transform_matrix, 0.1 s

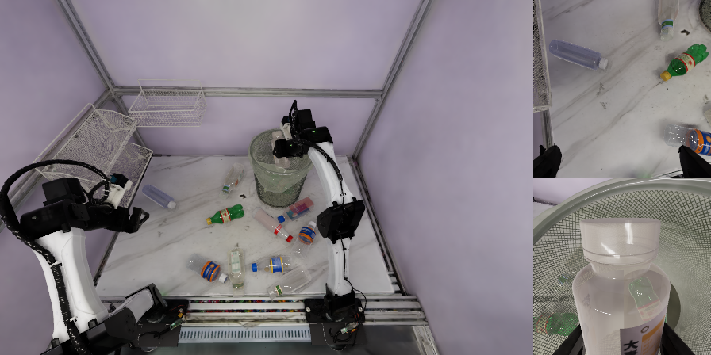R 509 -129 275, 52 39 -76, 36 -91 -22, 56. L 215 344 294, 57 -14 -81, -24 -97 0, 93. Camera -122 -56 880, 63 -2 -77, -1 -100 2
right matrix: 0.772 0.362 0.523 0.509 0.160 -0.907 0.390 -0.129 0.615 -0.217 -0.758 0.275; gripper: 0.056
left matrix: 0.784 -0.238 0.573 0.215 -0.191 -0.971 -0.143 0.344 0.591 0.003 -0.807 0.294; gripper: 0.093

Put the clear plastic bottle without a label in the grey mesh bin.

right matrix: 0.824 0.395 0.406 0.510 0.248 -0.896 0.368 -0.108 0.509 -0.202 -0.836 0.208; gripper: 0.051
left matrix: 0.784 -0.239 0.573 0.215 -0.191 -0.971 -0.143 0.344 0.591 0.003 -0.807 0.294
